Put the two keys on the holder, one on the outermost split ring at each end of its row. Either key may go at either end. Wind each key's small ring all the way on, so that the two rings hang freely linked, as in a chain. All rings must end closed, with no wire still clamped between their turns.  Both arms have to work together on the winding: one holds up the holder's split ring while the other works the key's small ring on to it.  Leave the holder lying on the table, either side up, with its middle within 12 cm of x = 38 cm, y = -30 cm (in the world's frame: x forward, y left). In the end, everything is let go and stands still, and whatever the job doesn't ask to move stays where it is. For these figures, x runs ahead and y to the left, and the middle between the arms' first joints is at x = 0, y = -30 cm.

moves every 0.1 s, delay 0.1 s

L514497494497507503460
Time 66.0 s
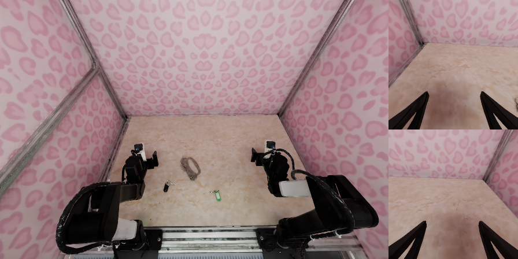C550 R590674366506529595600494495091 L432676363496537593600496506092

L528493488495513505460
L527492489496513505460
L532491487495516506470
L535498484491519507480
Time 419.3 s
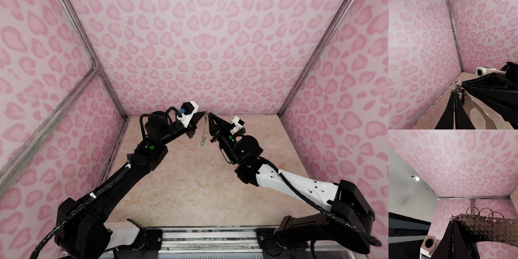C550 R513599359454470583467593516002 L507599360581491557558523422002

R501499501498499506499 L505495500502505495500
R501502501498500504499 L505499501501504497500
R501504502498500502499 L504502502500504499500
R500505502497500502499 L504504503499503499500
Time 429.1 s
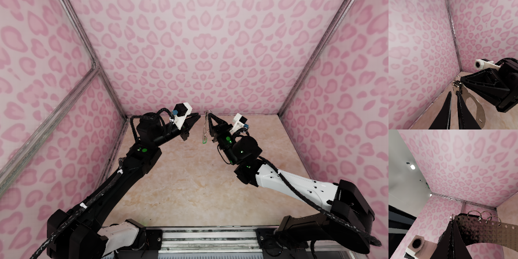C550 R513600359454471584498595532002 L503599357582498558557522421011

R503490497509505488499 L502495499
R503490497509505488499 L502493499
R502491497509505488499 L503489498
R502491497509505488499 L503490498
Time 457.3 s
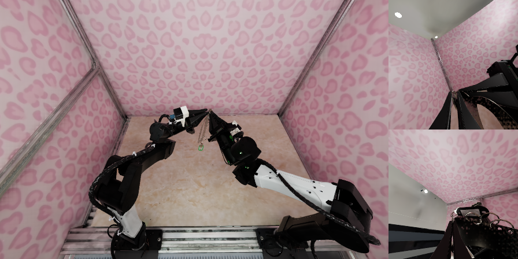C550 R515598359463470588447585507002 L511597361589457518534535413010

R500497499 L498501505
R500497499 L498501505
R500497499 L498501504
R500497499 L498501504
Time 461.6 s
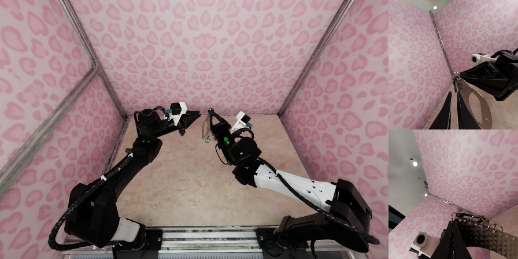C550 R514597359462468587518589541002 L503600360593486534537529412010

R501506502508509478499 L499494495504501500500
R501506503508509478499 L500495496503501500500
R501506503508509478499 L500497498
R501506502508509478499
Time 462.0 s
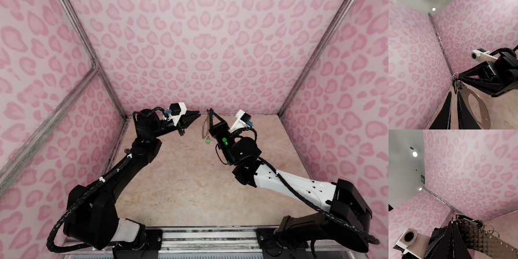C550 R514597359462468587537581546002 L503598359593486533536532412010

R501506502508508478499
R501506502508508478499
R501506502508508478499
R501506502508509478499
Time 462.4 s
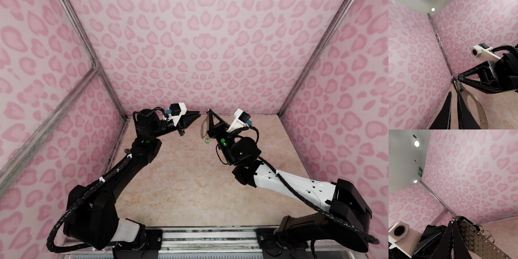C550 R514597359462468587554569549002 L503598358594486532535532412010

R502506502508509478499
R502506502508509478499
R502506502508509479499
R502506502508509479499
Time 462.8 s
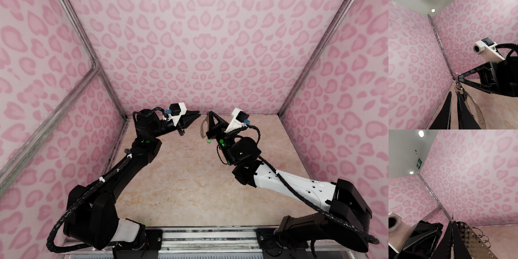C550 R514597359462468587568553550002 L503598358593485532535532412010

R502506502508509479499
R503506502508509479499
R503507502508509478499
R503507503508509478499
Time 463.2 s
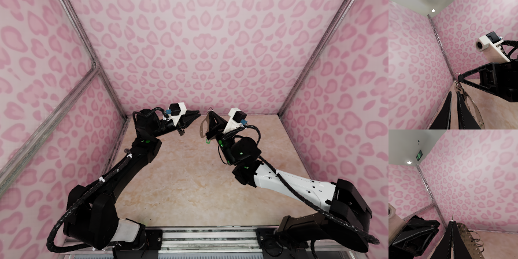C550 R514597359462468587580536549002 L503598358593485532535533412010

R503507503507509479499
R503507503505507484499
R503507503503505489499
R503507503501503493499
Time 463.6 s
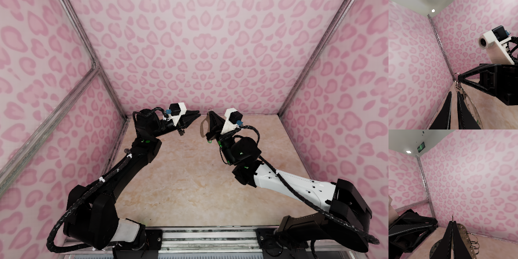C550 R514597359462468587586520546002 L503598358593485532535533412010

R503507503500502495499
R503507503500502497499
R503507502499502497499
R502507502499502498499
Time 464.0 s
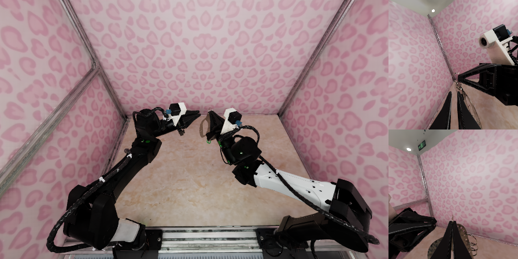C550 R514597359462468587587518545002 L503598358593485532535533412010

R502507502
R502507501
R502506501
R501504501
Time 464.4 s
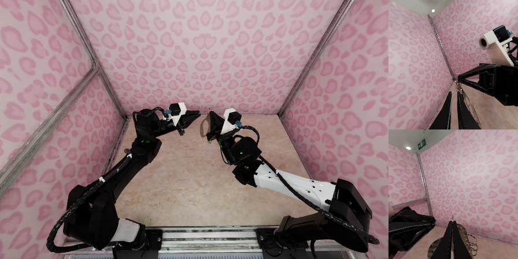C550 R514598359461469587588516545002 L503598358593485532535533412010

hold
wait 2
R500502501497500498499 L486503495
R500503501495500497499 L472506490
R500503502493499496499 L463508485
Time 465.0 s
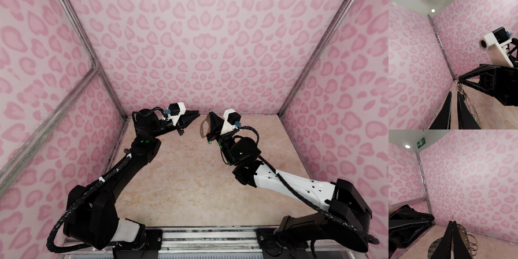C550 R514601360461473588589515544002 L497599359593486534537533413010

R500501503492499496499 L461508477
R501497503491499497499 L463505473500503500500
R502489501493499499499 L473504477499504500500
R501489502492498499499 L476506479499504500500
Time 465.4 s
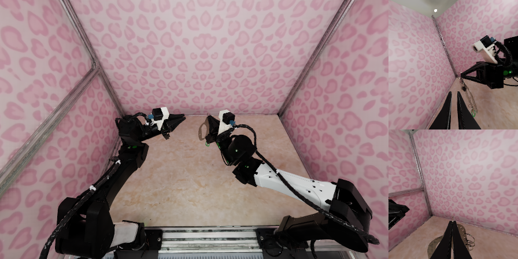C550 R513606362459485590590512543002 L485600355592485535538534414010

R500492504490498498499 L476509480498504499500
R499498507488498497499 L477511481497504499500
R497504509486498496499 L478508482497503499500
R494511511484498494499 L488504484498504500500
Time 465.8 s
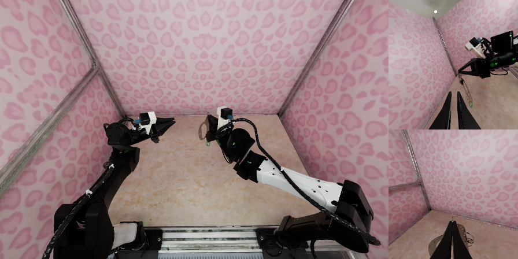C550 R513607365460497591591512540002 L477601352593485534537534414010

R492517513482497493499 L492504486498503500500
R490525515480497491499 L498505489497503499500
R489530515478497490499 L500506492496502499500
R489531514478497490499 L501506494496501499500
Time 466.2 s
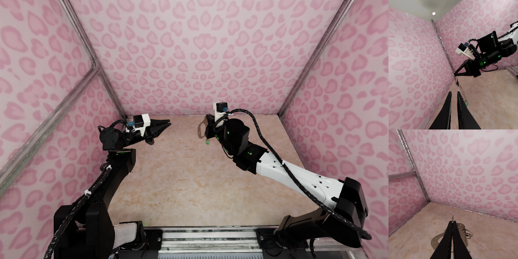C550 R511613370459516590591510539002 L475601349594485532535536414010

R490530513478497490499 L500507496495500499500
R492530511478497491499 L500507497495500499500
R493530510478498490499 L500507497495500499500
R494531507478498490499 L500506499496500499500
